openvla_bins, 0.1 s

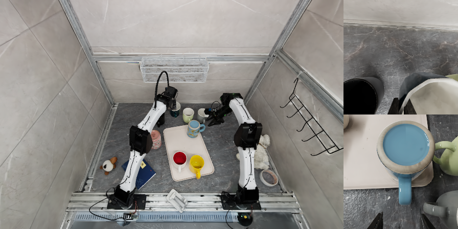R 253 53 948, -61 58 54, -16 -76 63, 42. L -18 -59 990, 4 5 100, 100 -6 -4, 8. Camera 891, 0 -64 -77

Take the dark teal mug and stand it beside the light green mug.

128 128 128 129 128 128 115 128 128 128 128 128 128 0
